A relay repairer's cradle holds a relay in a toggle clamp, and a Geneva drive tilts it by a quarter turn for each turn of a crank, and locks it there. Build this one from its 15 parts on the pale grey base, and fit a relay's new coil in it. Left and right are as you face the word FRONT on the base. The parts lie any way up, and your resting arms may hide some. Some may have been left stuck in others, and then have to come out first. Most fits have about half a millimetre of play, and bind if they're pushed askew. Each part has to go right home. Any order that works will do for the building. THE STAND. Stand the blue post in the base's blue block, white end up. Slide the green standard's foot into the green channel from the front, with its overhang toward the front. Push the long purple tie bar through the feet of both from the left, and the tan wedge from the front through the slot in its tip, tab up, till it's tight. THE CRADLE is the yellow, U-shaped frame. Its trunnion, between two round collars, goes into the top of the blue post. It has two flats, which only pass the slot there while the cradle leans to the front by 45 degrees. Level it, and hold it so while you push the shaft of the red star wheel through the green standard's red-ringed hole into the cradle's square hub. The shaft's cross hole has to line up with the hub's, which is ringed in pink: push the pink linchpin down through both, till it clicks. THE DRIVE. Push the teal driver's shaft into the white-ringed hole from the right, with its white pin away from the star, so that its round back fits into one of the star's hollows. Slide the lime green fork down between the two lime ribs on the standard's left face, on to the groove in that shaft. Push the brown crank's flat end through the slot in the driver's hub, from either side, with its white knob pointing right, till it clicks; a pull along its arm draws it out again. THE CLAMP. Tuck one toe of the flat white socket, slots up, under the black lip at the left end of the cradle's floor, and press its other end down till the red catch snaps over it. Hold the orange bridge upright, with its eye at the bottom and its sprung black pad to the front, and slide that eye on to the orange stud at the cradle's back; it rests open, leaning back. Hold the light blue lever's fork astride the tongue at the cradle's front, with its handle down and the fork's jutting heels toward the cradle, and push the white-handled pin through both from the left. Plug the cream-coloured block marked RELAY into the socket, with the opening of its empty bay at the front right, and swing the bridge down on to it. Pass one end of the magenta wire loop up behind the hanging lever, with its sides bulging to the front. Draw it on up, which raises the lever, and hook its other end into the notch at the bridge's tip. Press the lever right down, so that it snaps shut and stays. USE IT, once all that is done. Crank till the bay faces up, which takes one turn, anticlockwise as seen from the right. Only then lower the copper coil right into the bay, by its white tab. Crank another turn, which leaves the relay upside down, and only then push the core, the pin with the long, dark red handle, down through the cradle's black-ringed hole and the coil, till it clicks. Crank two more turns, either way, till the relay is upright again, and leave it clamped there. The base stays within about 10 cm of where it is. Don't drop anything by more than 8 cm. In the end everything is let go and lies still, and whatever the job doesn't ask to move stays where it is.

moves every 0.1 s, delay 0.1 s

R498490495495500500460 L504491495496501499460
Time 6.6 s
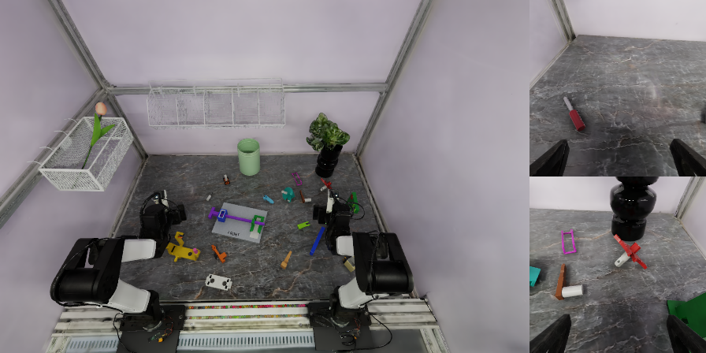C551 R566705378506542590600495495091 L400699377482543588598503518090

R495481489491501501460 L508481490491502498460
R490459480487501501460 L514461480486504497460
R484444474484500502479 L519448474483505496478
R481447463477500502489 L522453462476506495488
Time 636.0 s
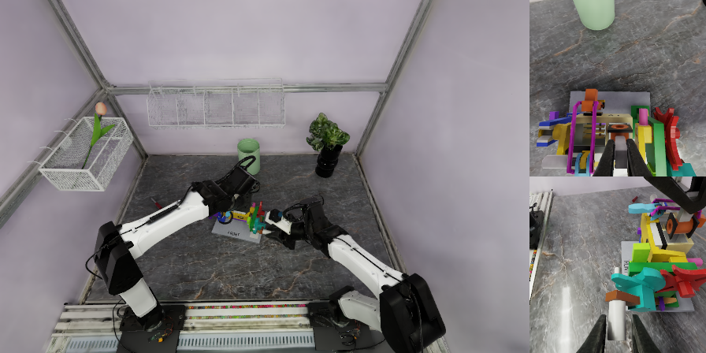C551 R502686337415549519523502597026 L478674367513582556598499478009

hold
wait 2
L500502500
L501504500
L500506501
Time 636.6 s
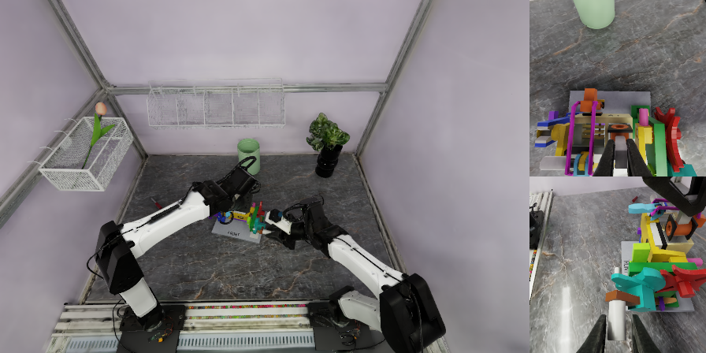C551 R502686337415549519523502597026 L479674367513582556598499478009

L498508502
L498509501499500501491
L498508501
L499505501
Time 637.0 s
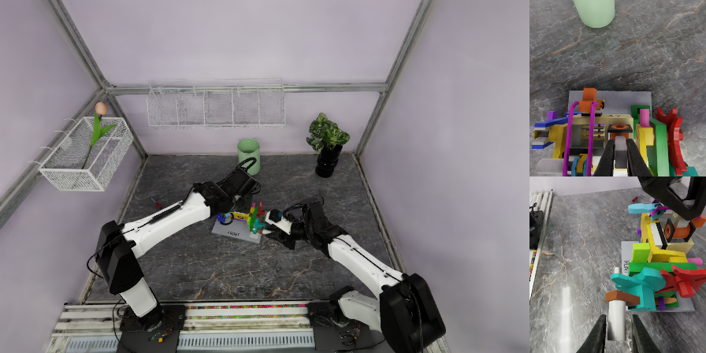C551 R502686337415549519523502597026 L479676367513582556598500478009

L498503501
L498502501
L499502501
L499502501
L499502501
L499502501
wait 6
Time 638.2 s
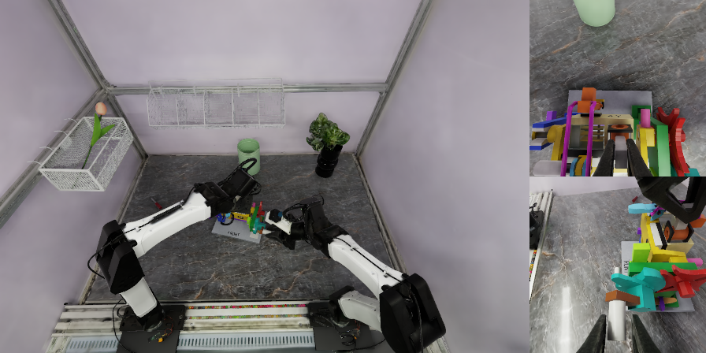C551 R502686337415549519523502597026 L479677367513582555598500478009

hold
L500503500
L501506500
L500507501
L499507501
L499506501
L500505501
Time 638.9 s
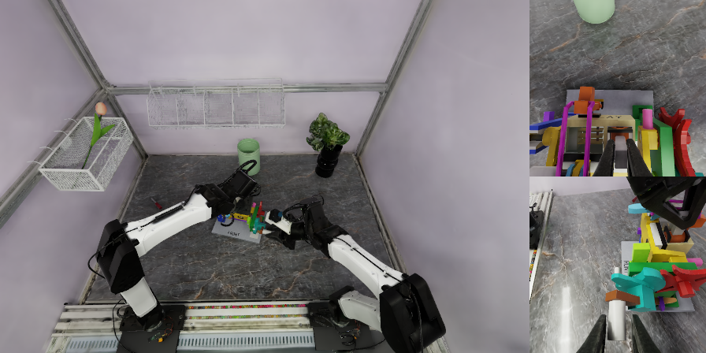C551 R502686337415549519523502597026 L479679367513583555597500478009

L499504501
L499505501
L499502501
hold
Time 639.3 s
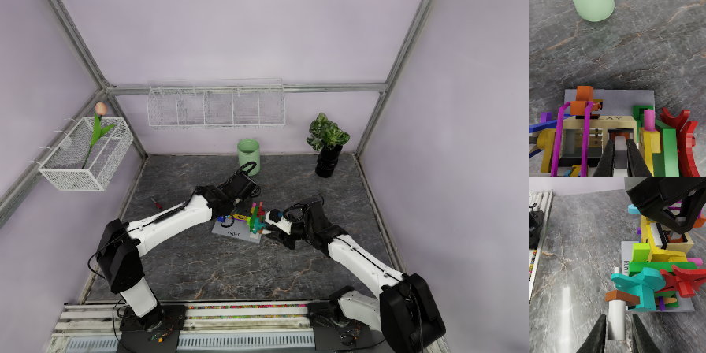C551 R502686337415549519523502597026 L478681368513583555597499478009

L499498501
L499498501
L499498501
L499498501
L499498501
L499498501
L499498501
L499498501
L499498501
L499498501
L499498501
L499498501
L499498501
L500501500
L500504500499500499491
L501505500
L501507500
L501508499
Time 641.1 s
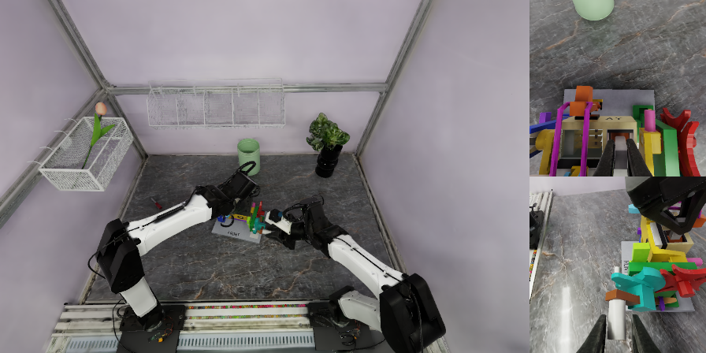C551 R502686337415549519523502597026 L478681368514583554597499477009

L501510499
L501511500
L501509500
L500507500
L500506500
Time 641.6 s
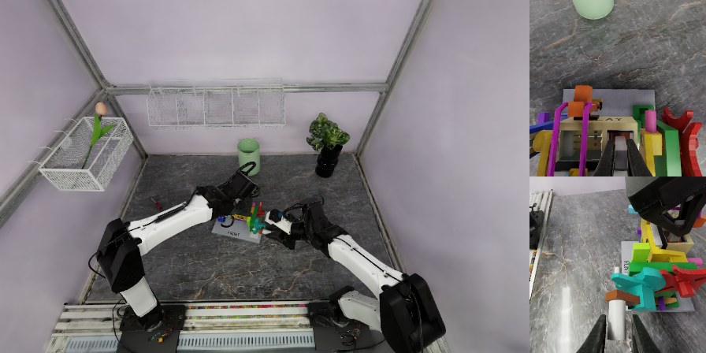C551 R502686337415549519523502597026 L478682368514583554597499477009

L500505500
L500505500
L500505500
L500505500
L500505500
L500505500
L500504500
L500502500
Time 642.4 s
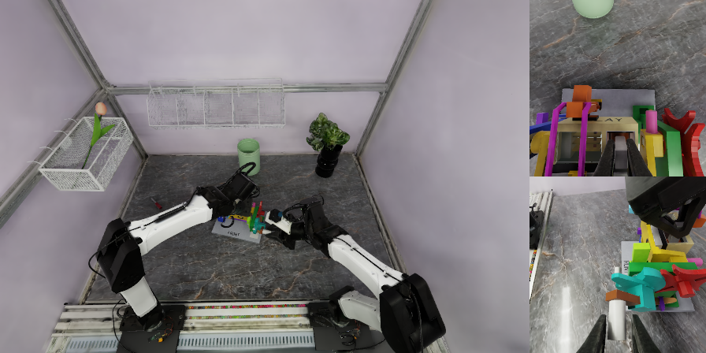C551 R502686337415549519523502597026 L478683368514583554597498477009

L500503500
L500502500
L500502500
L500502500
L500502499
L500502500
L500502500
L500502499
L500502500
L500502500500500501514
L500502499500500501511
L500502499500500501509
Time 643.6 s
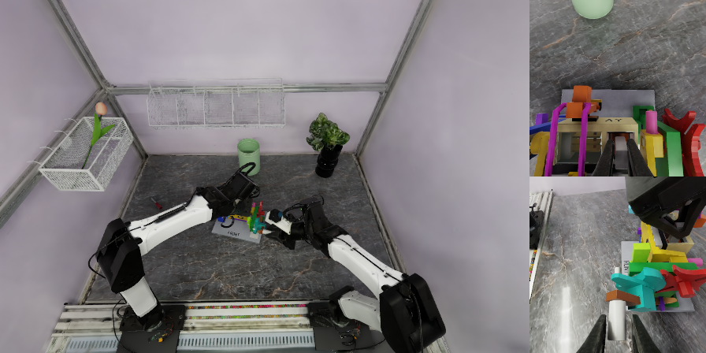C551 R502686337415549519523502597026 L478683368514583554597498477015

hold
L501498498
L501498498
L500493494
L499487490
L496480486
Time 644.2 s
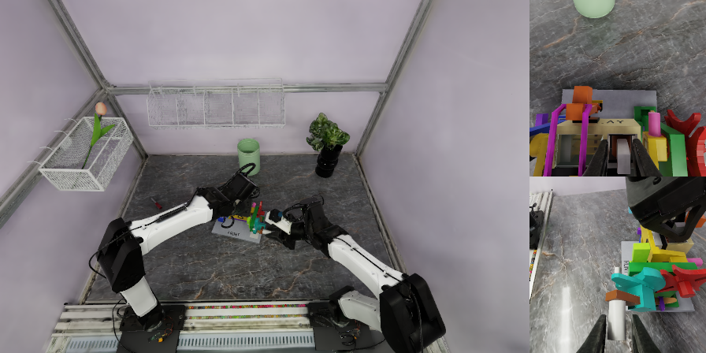C551 R502686337415549519523502597026 L478684368513583554597499478020

L495474483
L499465477503501498500
L505457472507502495500
L507463463511508494500
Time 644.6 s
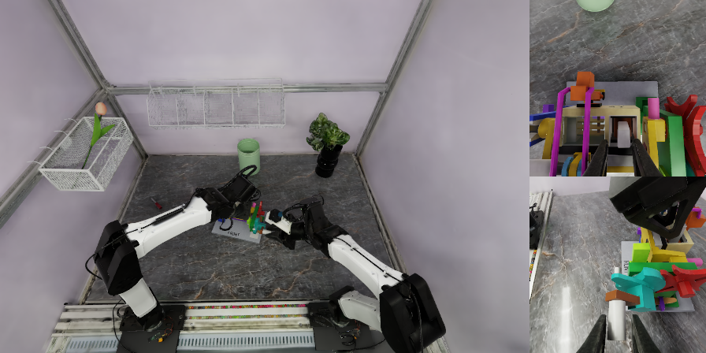C551 R502686337415549519523502597026 L478681364512584553597502476020

L505475457512513494500
L500488466510511497500
L501495474511515498500
L504498479512519498500
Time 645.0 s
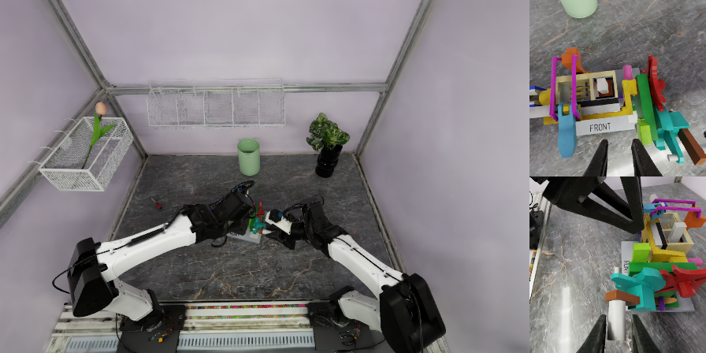C551 R502686337415549519523502597026 L479676350520579558594502465020

L503505478513524500500
L507503480513527499500
L512503486514528499500
L513504490514528499500
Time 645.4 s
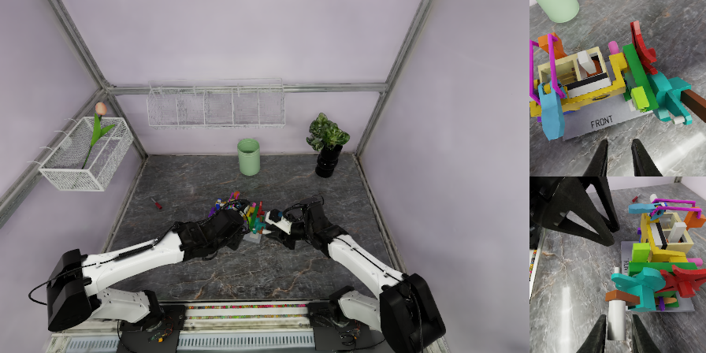C551 R502686337415549519523502597026 L476683343529575559584510447020

L514504494514528500500
L514503496515528500500
L516501498516529500500
L516501500517529499500
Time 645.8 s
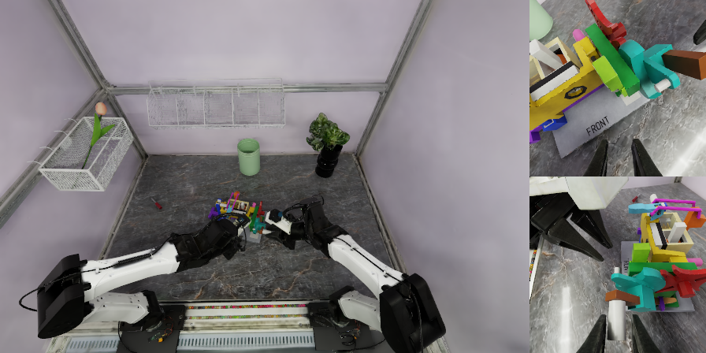C551 R502686337415549519523502597026 L477691340539572557567521429020

L517501502517529499500
L518501502517529499500
L519501503518528500500
L520504503518528500500
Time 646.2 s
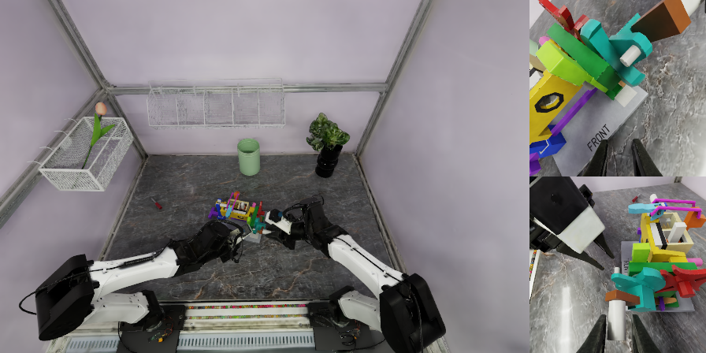C551 R502686337415549519523502597026 L478697340549568555547533418020

L520505504519528501500
L520503506519528500500
L521501507520528500500
L521500507521528500500
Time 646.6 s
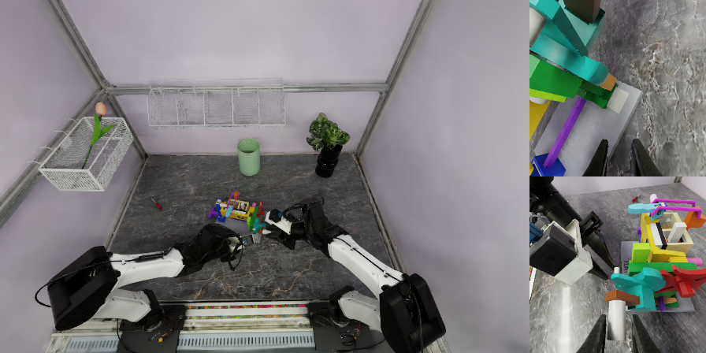C551 R502686337415549519523502597026 L481704340556565551524546415020

L522500506521529500500
L522500506520528500500
L519493504516522498500
L519491503514520497500
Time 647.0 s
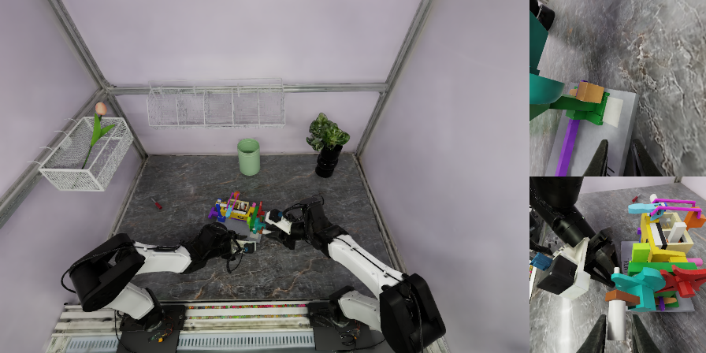C551 R502686337415549519523502597026 L484710342563562546501559419020

L520490504513519497500
L519493505511517498500
L518492505510515498500
L519486504508513497500
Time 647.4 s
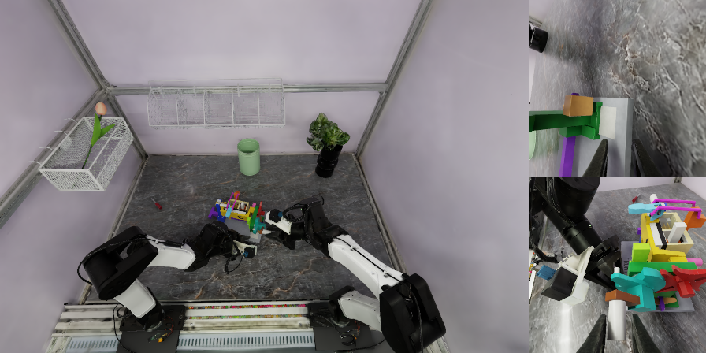C551 R502686337415549519523502597026 L486713343567561542487566426020

L519485502506512497500
L519487501504511498500
L518491499502511499500
L515495497500509499500
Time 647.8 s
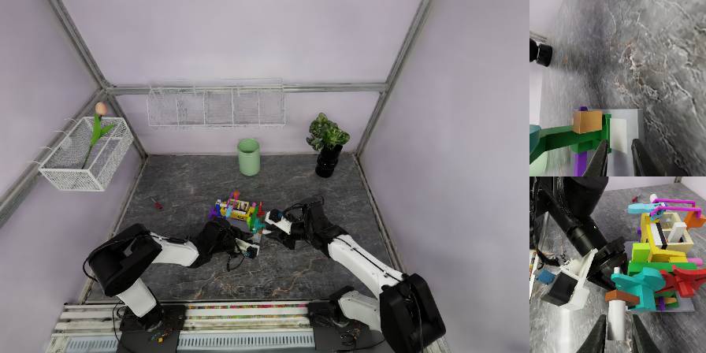C551 R502686337415549519523502597026 L489711345570559540481570431020

L511496495499507499500
L509495495499506498500
L508493496499505497500
L509492497500505497500
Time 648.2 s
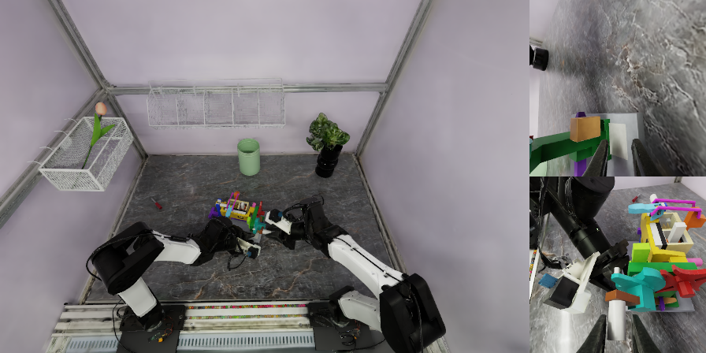C551 R502686337415549519523502597026 L490712345570560538478570432020

L509492497500505497500
L508493497500504497500
L505495498499502498500
L502498498
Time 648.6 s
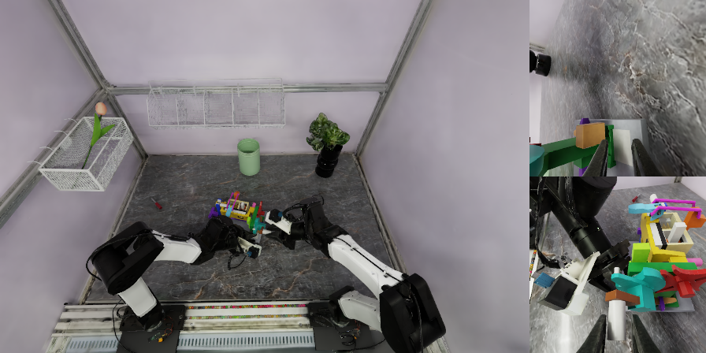C551 R502686337415549519523502597026 L492711344572559536477570432020

L501498499
hold
hold
hold
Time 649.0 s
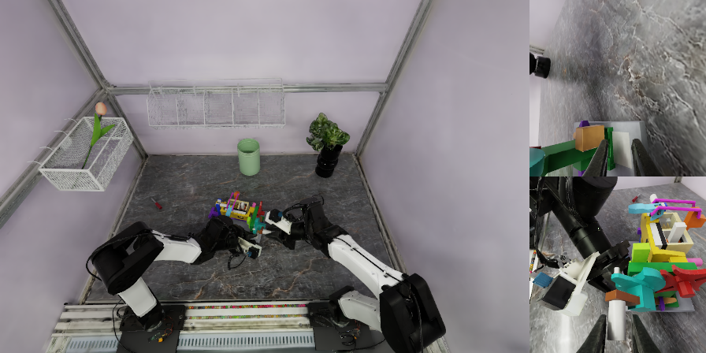C551 R502686337415549519523502597026 L492711344573559535476570432020

R497499500501500500495 L500500503501500499495
R495498499501500500495 L499503506501500499495
R496498500501500500490 L499505508501500499491
R497498500501500500490 L500507508501500499492
R497498500501500500491 L499509507501500499494
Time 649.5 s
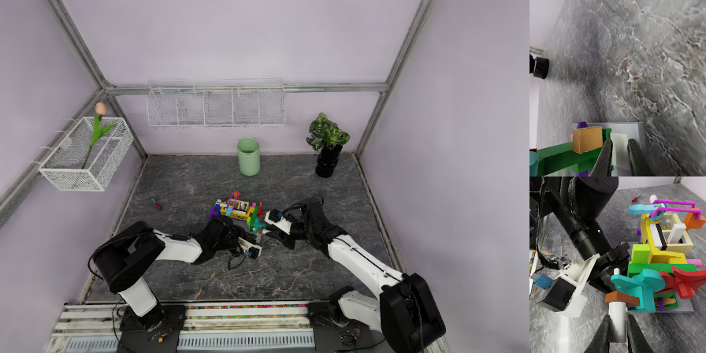C551 R502686338415549520523501597016 L492712344573559534476569432010

R498499500501501500493 L499509505502500499495
R497503498501501500495 L498509503501500500495
R496507496501501500495 L496510501500499502500
R496514494501500500505 L494511500500499503500
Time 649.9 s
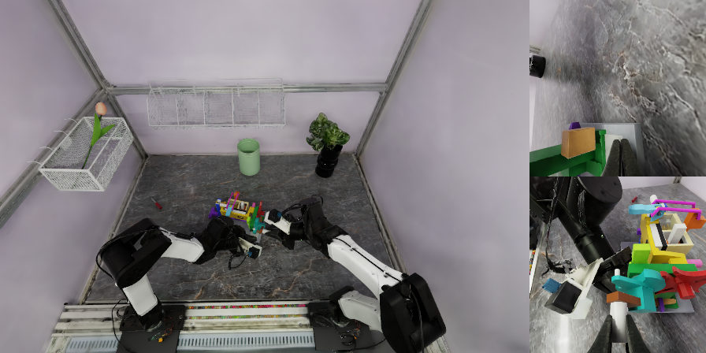C551 R502686337415549520524501597014 L493714344573559534476569431000

R497519494 L492513499499499504500
R498522498 L491515498498499504505
R499523502 L491516497497499505500
R500521507 L491515497498499505500
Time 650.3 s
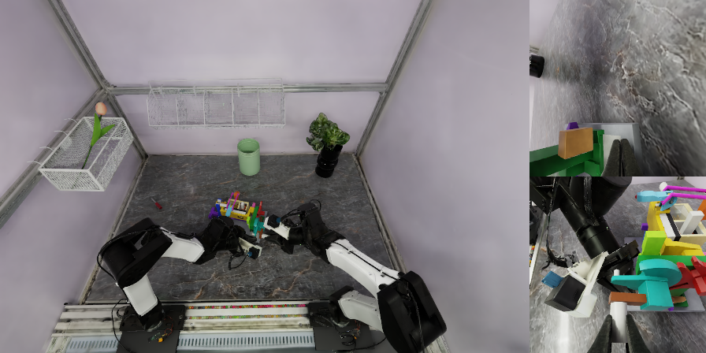C551 R501692335415550519523501597014 L493715344573559533476568431000

R501519510503500501500 L491515497498499505500
R502515513503500502500 L491515497498499505500
R503513515503499502500 L491515497498499505500
R503508518503498502500 L491515497498499505500
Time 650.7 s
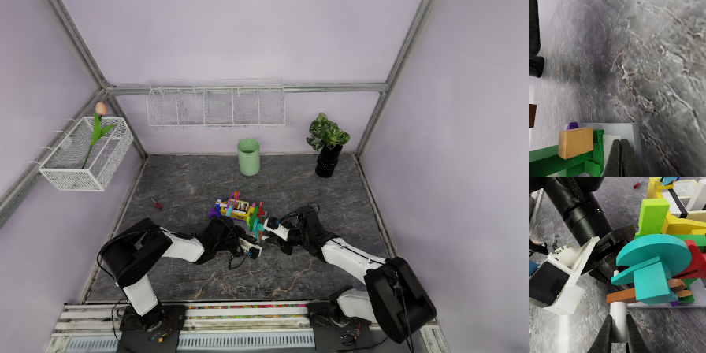C551 R501699338416551520524502597014 L493715344573559533476568431000

R503504520503498502500 L491515497497499505500
R503498522503497502500 L491515497497498505500
R503495522503497502500 L491515497497498504500
R504492519501497501500 L491514496497498504500
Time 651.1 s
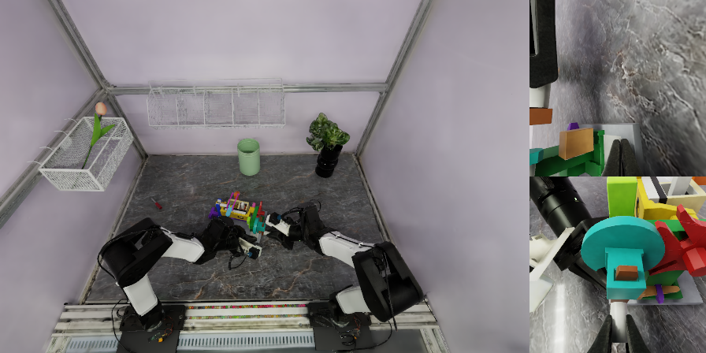C551 R503702344416550521525502597014 L493715344573559534476569432000

R504492514499497501500 L492513496496499504500
R504489510498497501500 L492513496496499505500
R504488509498497501500 L492513496496499505500
R503487506498497501500 L492512496496499505500
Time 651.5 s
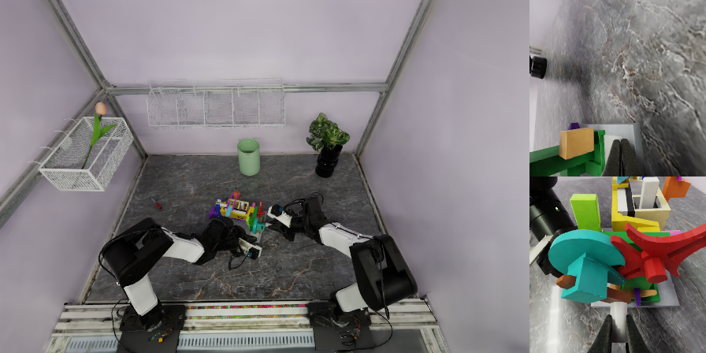C551 R505698351416549522525500597014 L493715345574558534476570433000

R502487504498498501500 L492512496496499504500
R501485502498498502500 L493512496496499504500
R500481501499498503500 L493512496496499504500
R500478500499498503500 L492512496496498505500
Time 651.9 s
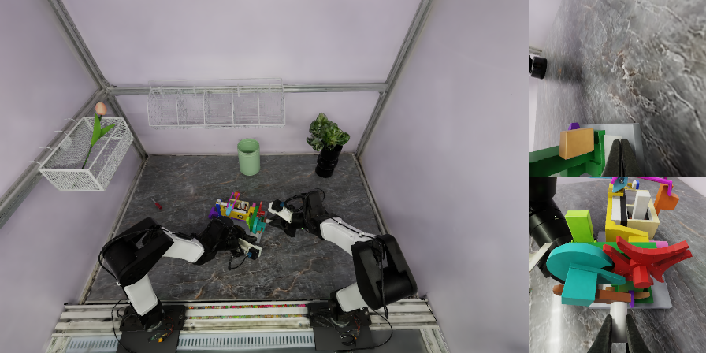C551 R505695353416550520524502597014 L493715345574558534476570433000

R499476498500498503500 L492512496496498505500
R497474495501497503500 L492512496496498504500
R496474492501496503500 L492512496496498504500
R497476491501497501500 L492512496496498505500
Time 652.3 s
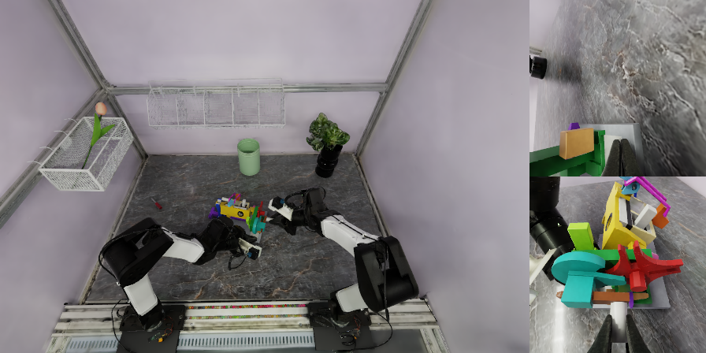C551 R505692353416551520525503597014 L493715345574558534476570433000

R498479491501499500500 L492512496496498505500
R498480490 L492512496496498504500
R497483488 L492512496496498504500
R497487486 L492512496496498505500
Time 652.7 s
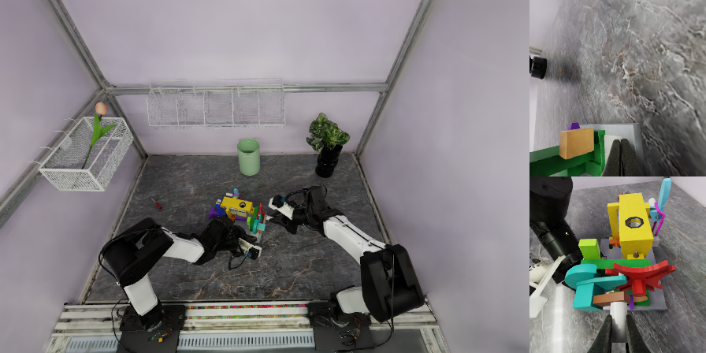C551 R505687351416550521525501597014 L493715345574558534476570433000

R497490485 L493512496496499504500
R497493483 L492512496496498505500
R497496482 L493512496496499505500
R496499480 L492512496496498505500
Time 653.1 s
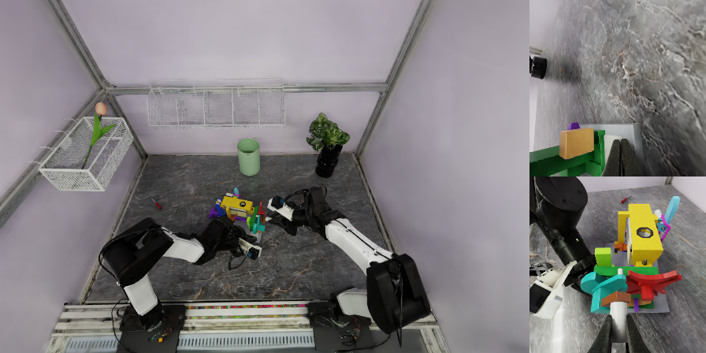C551 R504684348416550521524500597014 L493715345574558534476570433000

R495500478 L492512496496498504500
R496502483 L492512496496498505500
R496504485498501500500 L492512496496498505500
R497506487 L493512496496498504500
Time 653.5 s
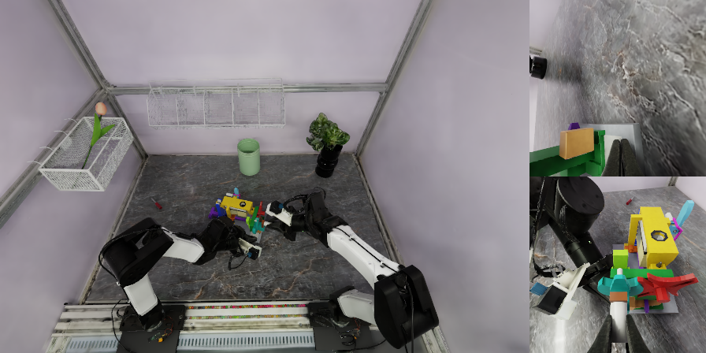C551 R503683343416550520524500597014 L493715345574558534476570433000

R496506486500501501500 L492512496496498504500
R497505489 L492512496496498505500
R497506491 L492512496496498505500
R497506491 L492512496496498504500
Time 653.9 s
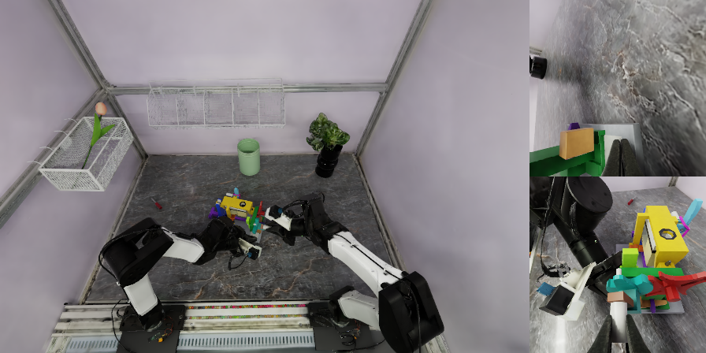C551 R502684340416549522525499597014 L493715345574558534476570433000

R497508490498499500500 L492512496496498505500
R497509489 L492512496496498505500
R497508491 L492512496496498505500
R497507492 L492512496496498505500
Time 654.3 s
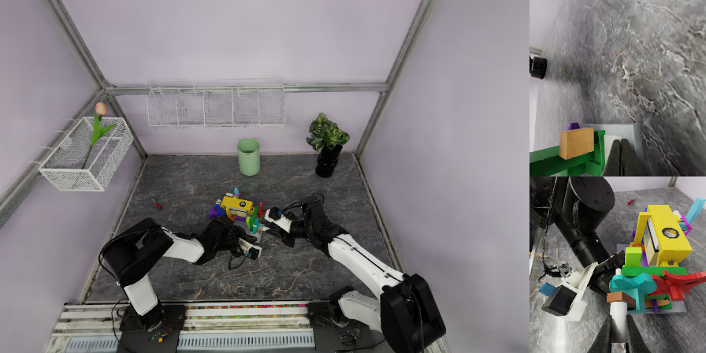C551 R502685339416549522525499597014 L493715345574558534476570433000

R498506493 L492512496496498505500
R498506493 L492512496496498505500
R498506493 L492512496496498504500
R498506493 L492512496496498505500
R498506494 L492512496496498505500
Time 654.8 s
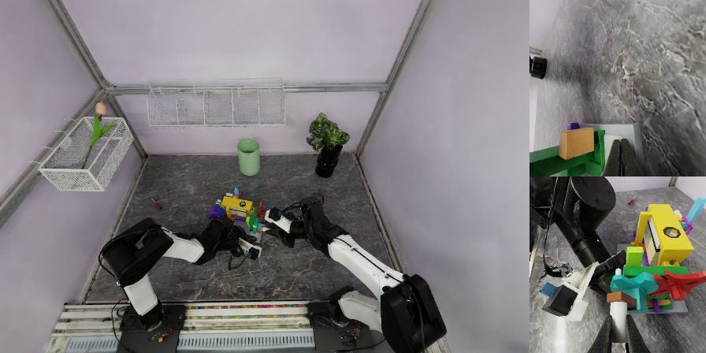C551 R502685339415549522525500597014 L493715345574558534476570433000

R498505495 L492512496496498504500
R499502498 L492512496496498504500
L492512496496498505500
R500498502 L492512496496498505500
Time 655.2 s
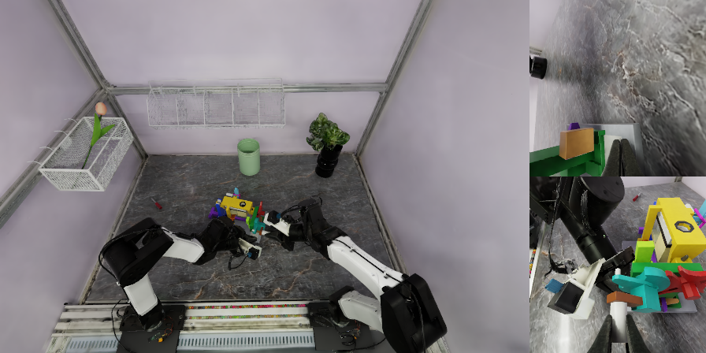C551 R501687337416550520524501597014 L493715345574558534476570433000

R500498502 L492512496496498505500
R500498502 L492512496496498505500
R500498502 L492512496496498504500
R500497502 L492512496496498505500
R500497502 L492512496496498505500
R500497502 L493512496496498504500
R500497502 L492512496496498505500
R499498501501500500514 L494502500497498503490
R497499500501499500511 L495492503498498501500
R498499501501499500507 L488488499498498502500
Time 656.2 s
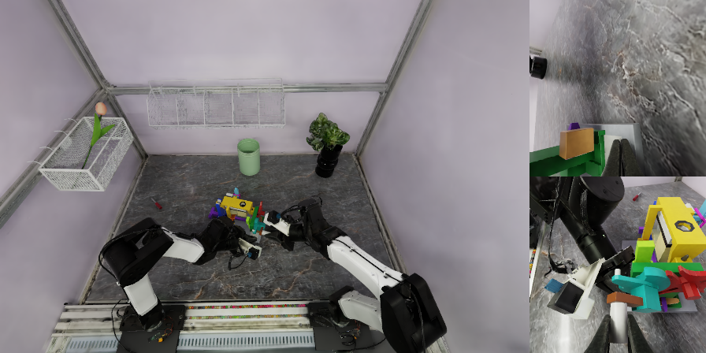C551 R501687337416550520524501597022 L493715345574558534476570433000

L482485494498498501500
L480476492499493498500
R499498500 L482468493501488494500
R499499499 L484458498503483489500
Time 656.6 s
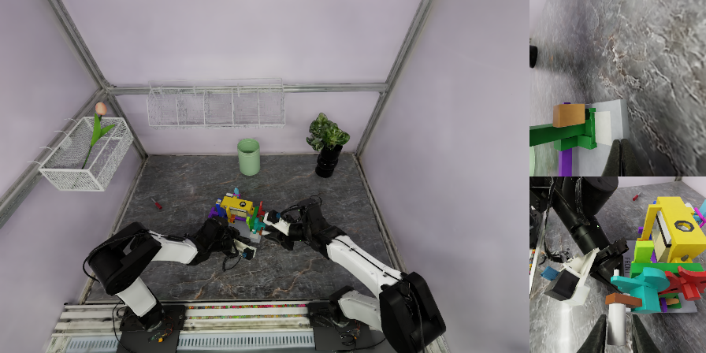C551 R501687337416550520524502597025 L484715342568565534476564427000

L490443507507479483500
L492434515510476478500
L493433517511475475500
L488438520511475475500
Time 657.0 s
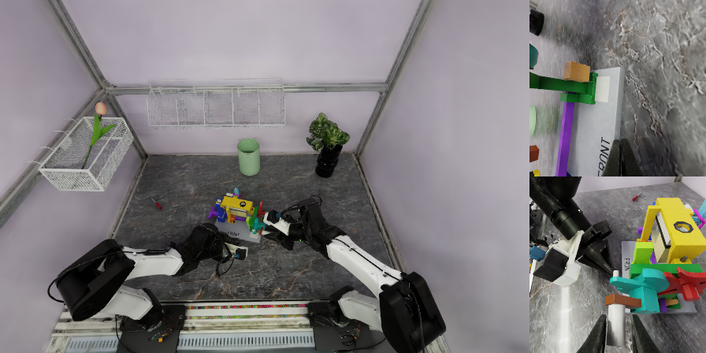C551 R501687337416550520524501597025 L475710340560564547494563423000

L485441522511474475500
L482441525512474474500
L480441527513474474500
L477442528514474474500
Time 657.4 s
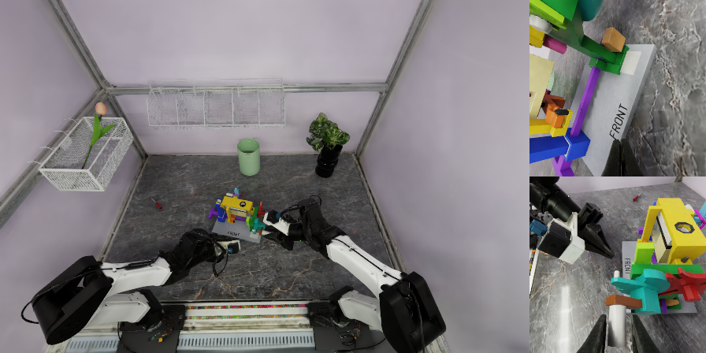C551 R501687337416550520523501597025 L465706343552558563519564425000

L476443528514474474500
L475445528514474474500
L474446528515475474500
L473447528515475474500
